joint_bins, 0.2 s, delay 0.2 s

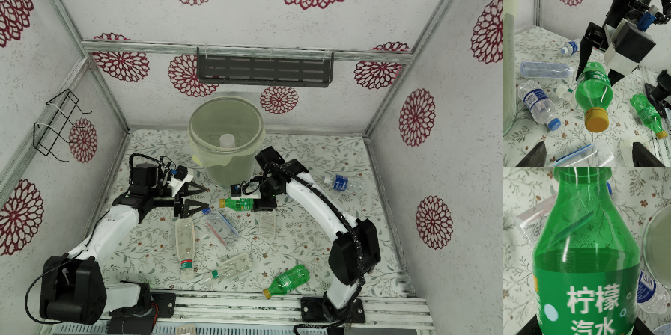R joints 32 104 92 -62 -21 -63, 303 -39 164, 5 44 -90, 98 14 12, 57. L joints -6 78 49 -16 68 26, 285 121 213, 17 -95 -27, -93 -25 28, 70. Camera -92 -26 956, 56 0 -83, 2 -100 2

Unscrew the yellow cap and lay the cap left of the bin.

128 128 128 128 128 128 97 128 128 128 129 129 127 191
